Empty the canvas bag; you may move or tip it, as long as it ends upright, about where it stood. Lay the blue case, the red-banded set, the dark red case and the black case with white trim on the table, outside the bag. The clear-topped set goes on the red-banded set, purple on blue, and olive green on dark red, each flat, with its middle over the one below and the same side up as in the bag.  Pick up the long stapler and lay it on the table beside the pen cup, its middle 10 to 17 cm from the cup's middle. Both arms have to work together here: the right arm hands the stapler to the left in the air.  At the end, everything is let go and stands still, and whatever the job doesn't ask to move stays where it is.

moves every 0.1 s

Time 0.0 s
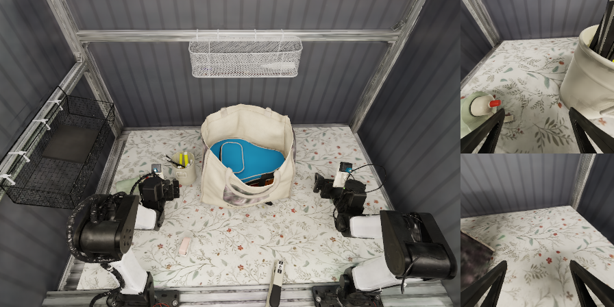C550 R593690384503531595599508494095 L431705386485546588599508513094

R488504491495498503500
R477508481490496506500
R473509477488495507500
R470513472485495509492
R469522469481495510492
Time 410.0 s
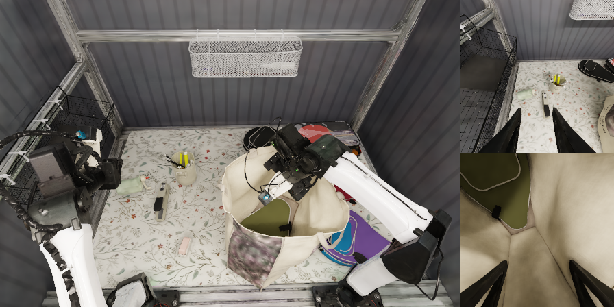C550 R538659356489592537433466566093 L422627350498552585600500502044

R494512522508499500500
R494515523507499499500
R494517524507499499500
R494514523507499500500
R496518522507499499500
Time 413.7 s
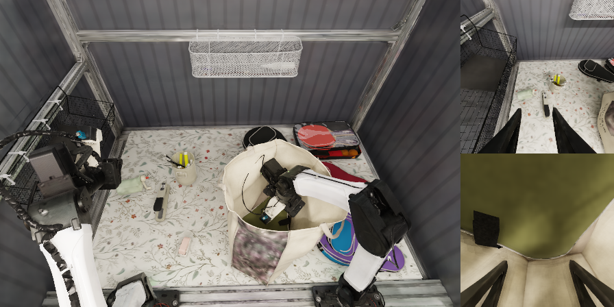C550 R549706364515594529428490569093 L422627350498552585600500502044

R497497503
R497497502
R497497502
R498497502
R497497502
R498497502
R498497502
R498497502
R498498501
R498499500
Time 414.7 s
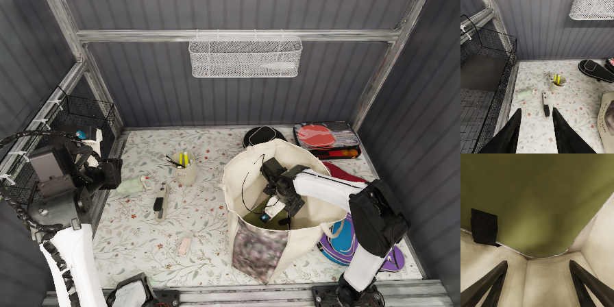C550 R548705365515594530428489569093 L422627350498552585600500502044

hold
hold
R497500500500498502482
R494500499500495504482
R491500498500493506472
R489501496500491507481
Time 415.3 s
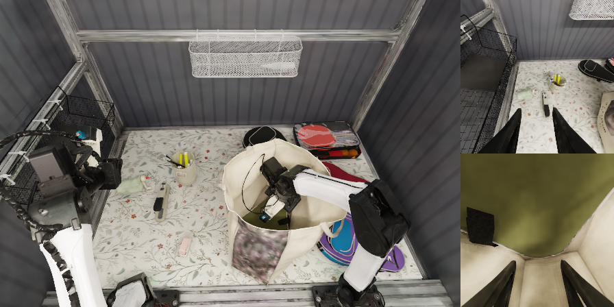C550 R548705366513594532426488566068 L422627350498552585600500502044

R489501494500491507471
R490502492499490507481
R490504492499491507471
R491505492499491507481
R493509493499493506489
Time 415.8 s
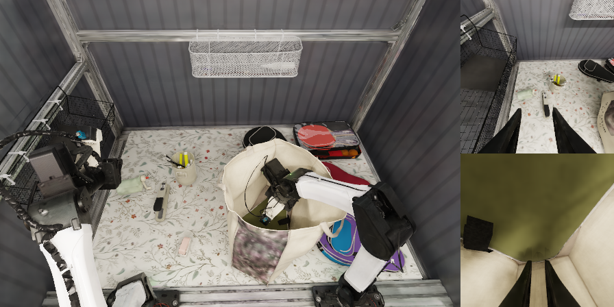C550 R544706365504594533420483558021 L422627350498552585600500502044

R494511494499494505500
R496512495499496504500
R497513495499498504500
R499512494498499503500
R501511493498499502500
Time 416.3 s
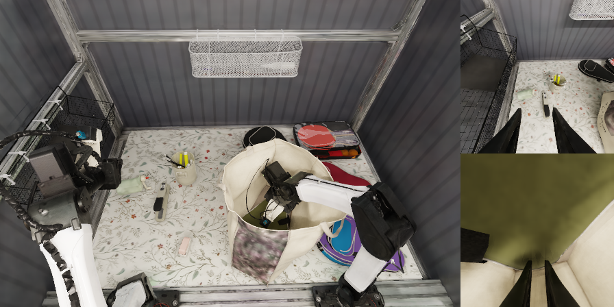C550 R543708365500594534419480555021 L422627350498552585600500502044

R502509490497499501500
R504509487497499501500
R506508482496500500500
R508507478496500500500
R509507475495500499500
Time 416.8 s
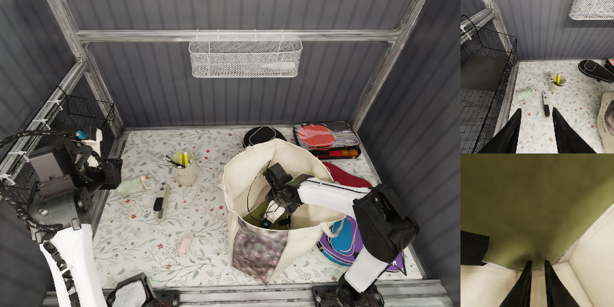C550 R544708364499594535419479555021 L422627350498552585600500502044

R511507474495500498500
R510507475495500498500
R509507476494500498500
R508506479494500498500
R507504482494501498500
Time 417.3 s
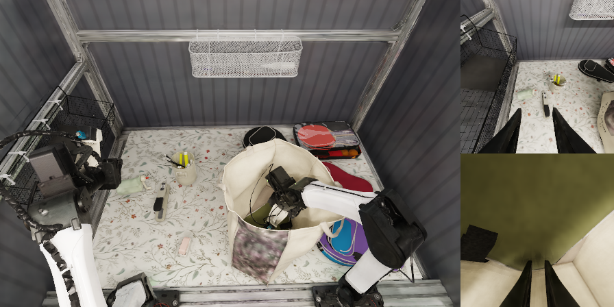C550 R545708360500594534419480554021 L422627350498552585600500502044

R506499485495501497500
R505494488495501496500
R504490493496501496508
R503487498497501495508
R504491501498502495522
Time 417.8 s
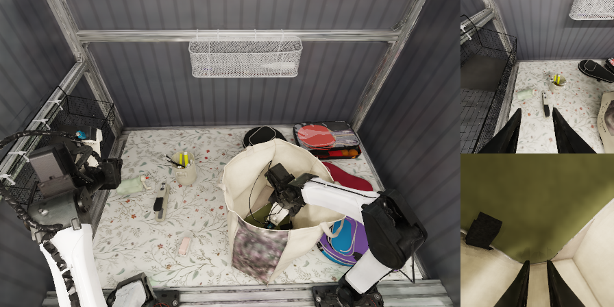C550 R546704360502595532418483555032 L422627350498552585600500502044

R506497502497502494518
R507504502496502494526
R508507503496503494517
R508507503497503494525
R508506504498503495517
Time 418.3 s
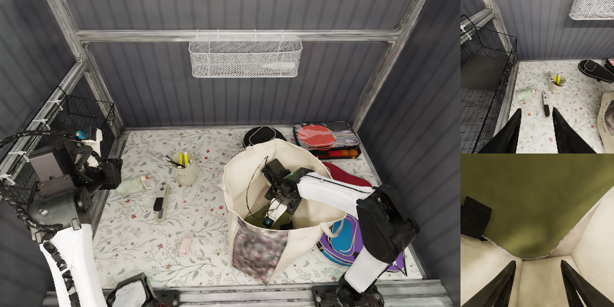C550 R546704363507595532418488556073 L422627350498552585600500502044

R508505503498503495509
R508505503498503496517
R508505503498502496517
R508505502498502496510
R507505501497502496500
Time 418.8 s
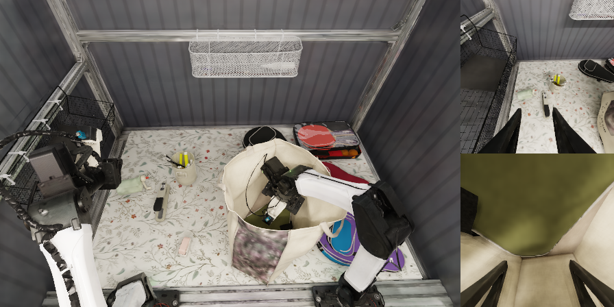C550 R547704366511594532419490558094 L422627350498552585600500502044

R506505499497502497500
R506505498497501497500
R506505496498501498500
R505505496498501498500
R505505496498501498500
R505505496498501498500
R505505496498501498500
R505505496498501498500
R505504496
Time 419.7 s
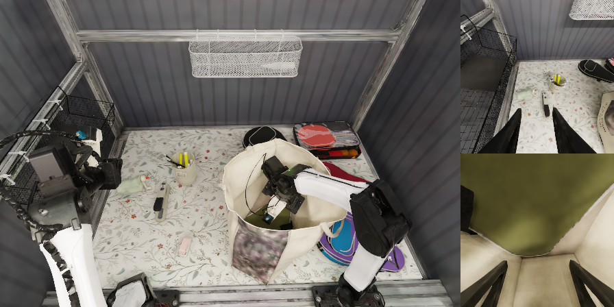C550 R548704366512594531419491558094 L422627350498552585600500502044

R504503497
R503503497
R502503497
R502503497
R502502498
hold
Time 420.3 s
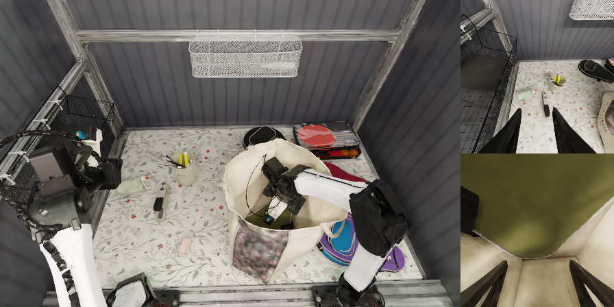C550 R549705365514594530419493558094 L422627350498552585600500502044

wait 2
R502502503499501500500
R505504505
R506506506498502499500
R505506505
R502507504
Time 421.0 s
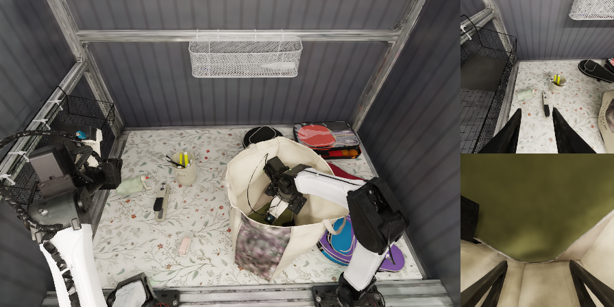C550 R551707366515595528421494561094 L422627350498552585600500502044

R500507503498499500500
R500509502
R499511502
R499508501
R498508501
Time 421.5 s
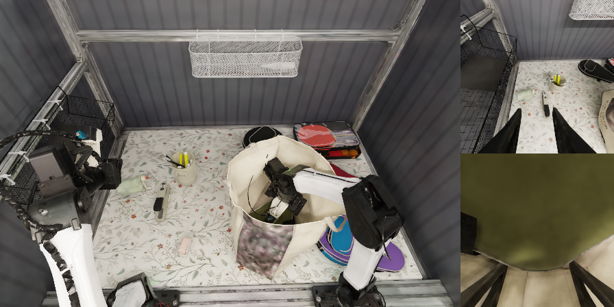C550 R552710367516595526421496561094 L422627350498552585600500502044

R497506501499498501500
R496506500
R495506498498498502500
R495506495496498502500
R494506493495498502500
R493506493495498502500
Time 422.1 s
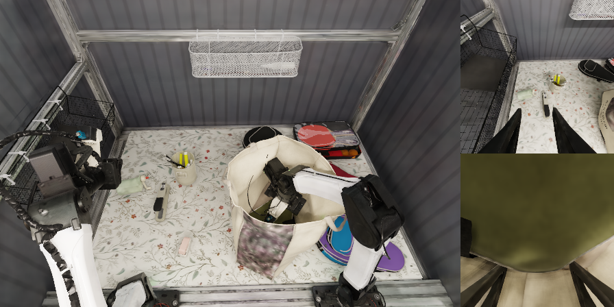C550 R551711367515595526421495561094 L422627350498552585600500502044

R493505492495498502500
R494505492495498502500
R495504493496498501500
R495504493496498501500
R495504494496498501500
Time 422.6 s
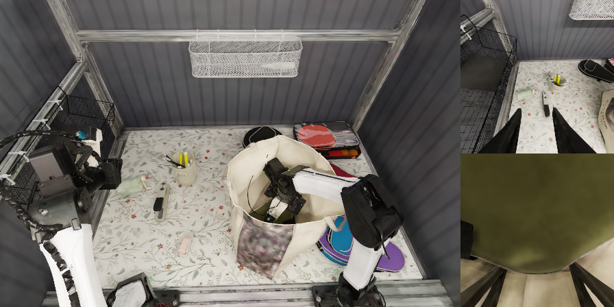C550 R551711367514596526421495561094 L422627350498552585600500502044

R496504494496498501500
R497503494496499501500
R498503495497499500500
R499502496
R500502497
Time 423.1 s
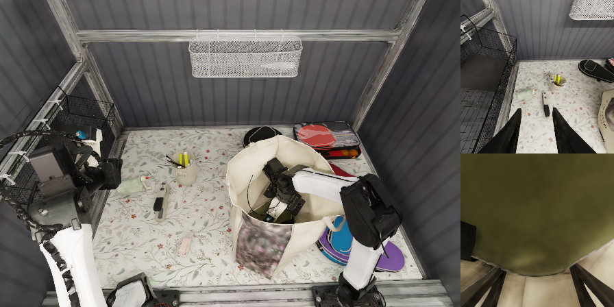C550 R550712366513596524421496561094 L422627350498552585600500502044

R500502497
R500502497
R501502498
R501502498
R501501498
R501501498
R501501498
R501501498
R501501498
R501501498
R501501498499500500460
R500501498499500500460
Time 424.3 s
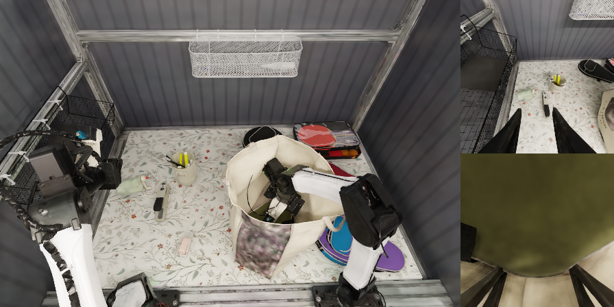C550 R550712366513597523421496561090 L422627350498552585600500502044

R500501498500500500460
R500501499500500500460
R500501499500500500460
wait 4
R500496498500502500490
R500492498500504500490
R499490496500509500490
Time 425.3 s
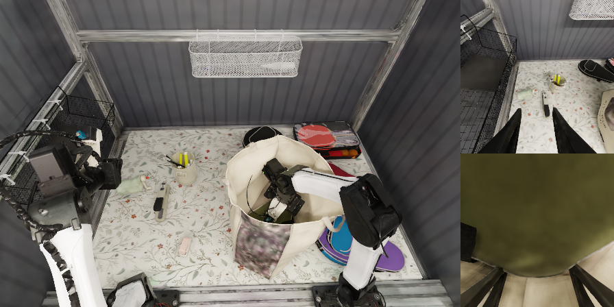C550 R550712365513597522422497562090 L422627350498552585600500502044

R498489496500513500490
R498489496500517500490
R498490498501520501490
R499490500502522501490
R499491500503523500490
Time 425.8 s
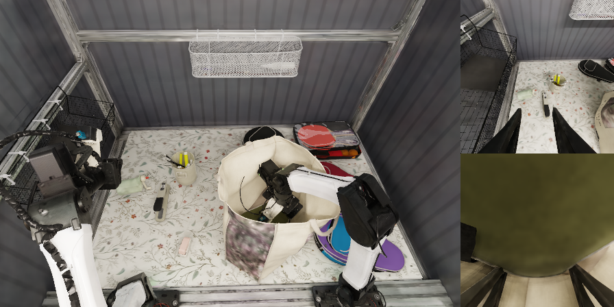C550 R548711362516597517431499572090 L422627350498552585600500502044

R500491502504524500490
R500491503504524500490
R502491505505522500490
R502490507505519500490
R502486509505512500490
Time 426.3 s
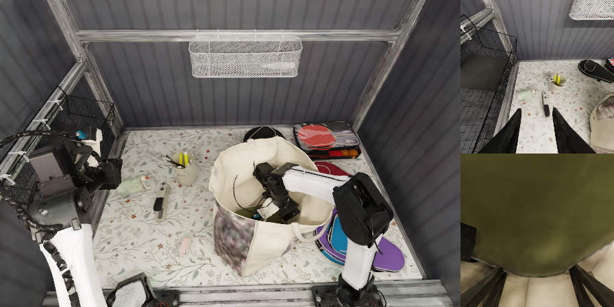C550 R547710358520597511448501585090 L422627350498552585600500502044

R502482512506507500490
R501478513506502501490
R500474514506498501490
R498473515506497502490
R497472517507496503490
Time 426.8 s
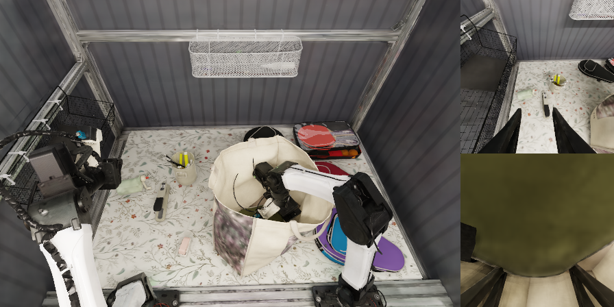C550 R548709357524597509449505586090 L422627350498552585600500502044

R495474519508497504490
R494475520509498505490
R493476521510499506490
R492476522511500506490
R492476522511500506490
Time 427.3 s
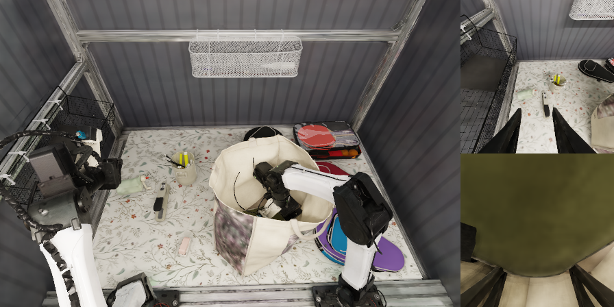C550 R549708356525597507446508584090 L422627350498552585600500502044

R492476522511500506490
R492478521510500506490
R493483516509500505490
R496491511506501504490
R498499506503501502490
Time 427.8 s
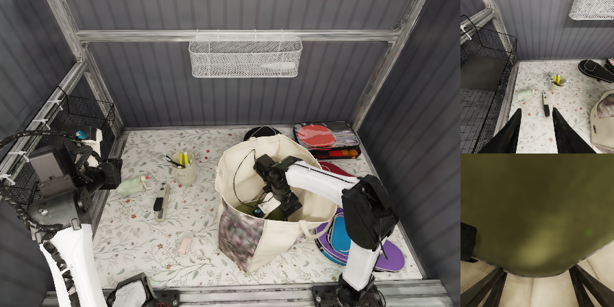C550 R547702360521596516445499584090 L422627350498552585600500502044

R498502504
R498502503
R498502501
R499502500
R499502500
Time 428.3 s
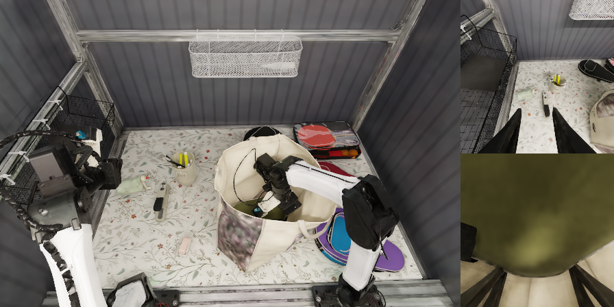C550 R547702362520596517445496584090 L422627350498552585600500502044

R500502499
R500502499
R500502499
R500502499
R500502499
R500502499
R500502499
R501489504502498497490
R501477509505496494490
R500464513509493494490
R499456513511490494490
R497452509513487495490
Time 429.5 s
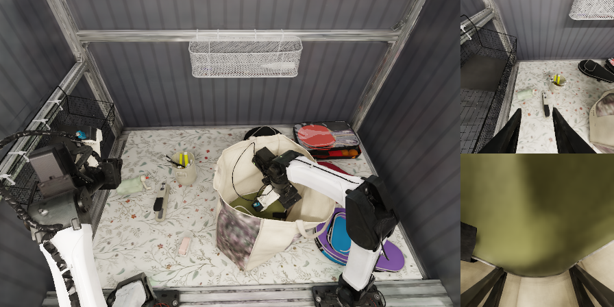C550 R546695366522594524443492582090 L422627350498552585600500502044

R495445508515485496490
R495441507517485497490
R495441506518486497490
R496443502518487497490
R495443500519489497490
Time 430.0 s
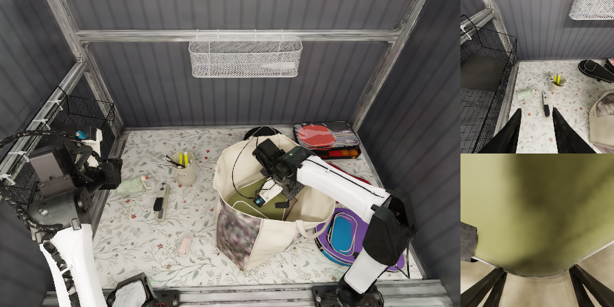C550 R543676368518587547430478568090 L422627350498552585600500502044

R495442499520490498490
R495440499522492498490
R498439498521493499490
R498438499521494500490
R499437499520495501490
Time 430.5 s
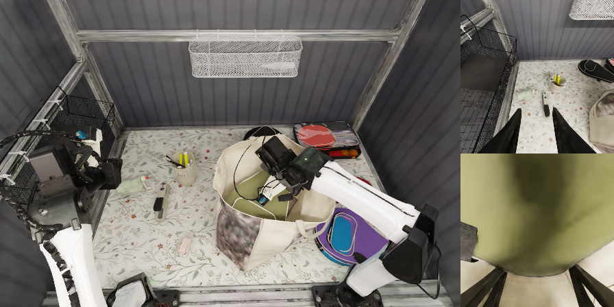C550 R541657366512575565424466555090 L422627350498552585600500502044

R500437499519496502490
R502438499517497503490
R506439498515497504490
R512442498512498506490
R517445498509499509490
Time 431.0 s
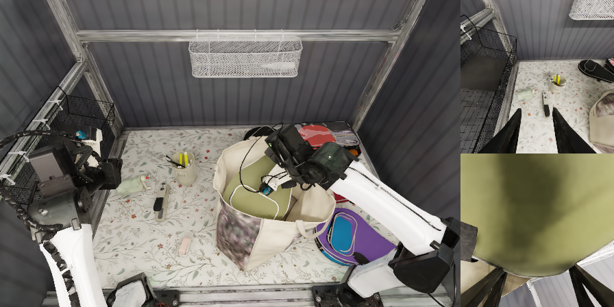C550 R541637366505564577424453545090 L422627350498552585600500502044

R524448499506501514490
R529452501503501517490
R530456500500500520490
R527459498499498521490
R525465495498496521490
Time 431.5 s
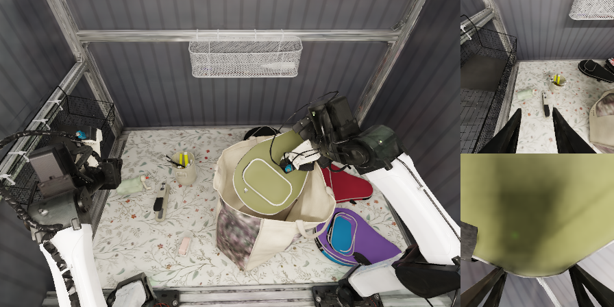C550 R553622369498563578438438548090 L422627350498552585600500502044

R523471492496494520490
R523477489495493520490
R522480487495491520490
R521485487494490519490
R519486487494489519490
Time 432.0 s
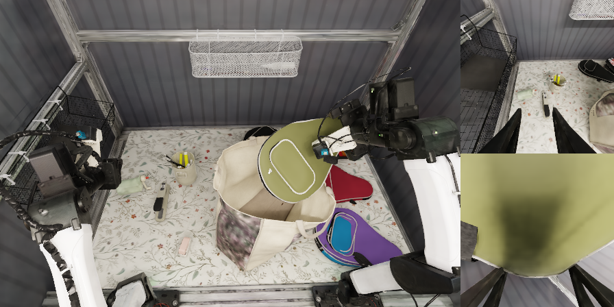C550 R570614368486566574455429555090 L422627350498552585600500502044

R516489491494491518490
R514497497492494518490
R513507504491499517490
R515511509490504516490
R516514513491509515490
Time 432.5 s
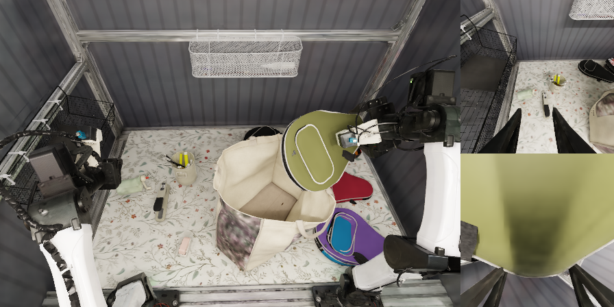C550 R583614369476570567473429565090 L422627350498552585600500502044

R519514518491513515490
R522515520491516515490
R524516522491518515490
R526517522492518513490
R527517520492518512490
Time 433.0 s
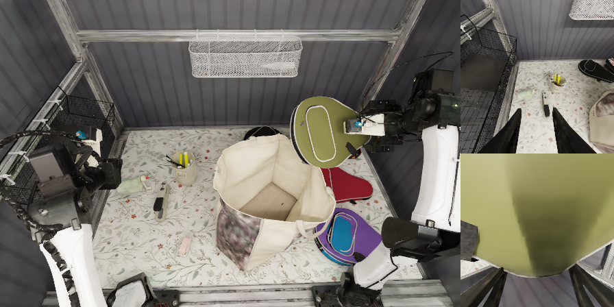C550 R595623377480577561499438578090 L422627350498552585600500502044

R519510514496513509490
R522511513496511507490
R525514512496510505490
R527515513496510504490
R528520513495509503490
